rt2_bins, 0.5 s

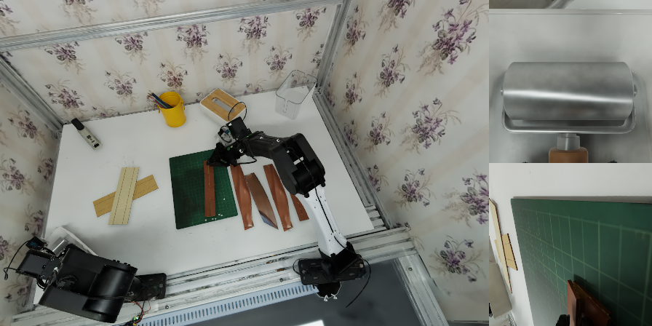R 416 60 20, -2 82 -58, 2 -58 -82, 6. L 111 521 19, 39 51 -76, 79 -62 -1, 44. Camera -96 -36 877, 50 -3 -86, -9 -100 -1

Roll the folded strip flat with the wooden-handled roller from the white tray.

0 128 128 129 127 128 128 238 128 128 126 129 128 128 130
